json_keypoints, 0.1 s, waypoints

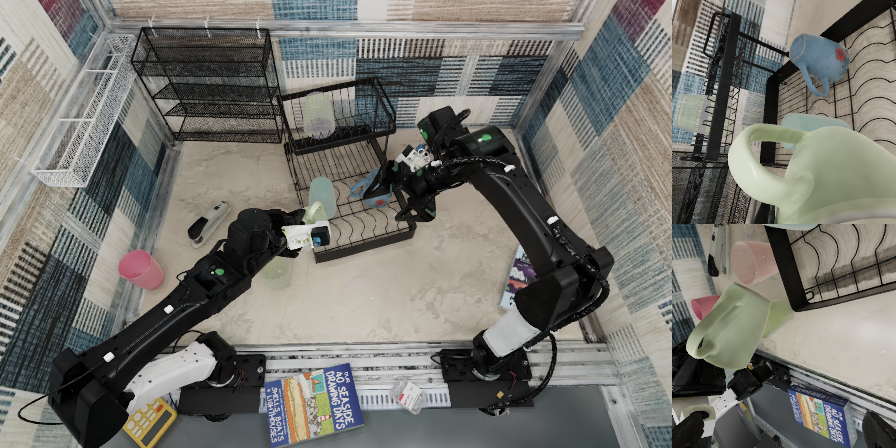R 270 -72 277, 1 67 -74, -16 -73 -66, 93. L 277 108 237, 79 -48 -38, -52 -19 -83, 9. Camera -156 28 920, 51 0 -86, -2 -100 -2
{"right": {"points": [269.0, -152.7, 366.0, 279.0, -31.0, 314.2, 261.4, -113.6, 239.5]}, "left": {"points": [182.0, 166.0, 283.0, 269.1, 105.1, 225.3, 284.1, 110.6, 249.3]}}

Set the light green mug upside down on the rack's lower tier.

{"right": {"points": [274.9, -146.0, 358.5, 280.3, -22.1, 311.4, 245.3, -100.1, 237.7]}, "left": {"points": [163.8, 161.7, 267.4, 253.2, 89.4, 231.4, 258.9, 89.8, 250.5]}}
